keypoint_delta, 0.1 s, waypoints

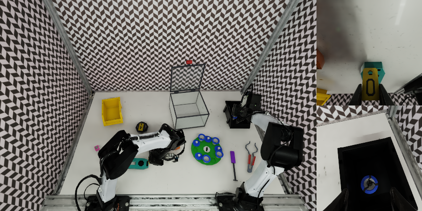R 481 777 593, 16 72 68, 97 0 -23, 59. L -46 824 312, -40 91 2, -5 0 -100, 25. Camera 886, -1 77 63, 100 1 0

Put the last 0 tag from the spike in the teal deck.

R500499501497502500505501498 L497497497491496502491497493
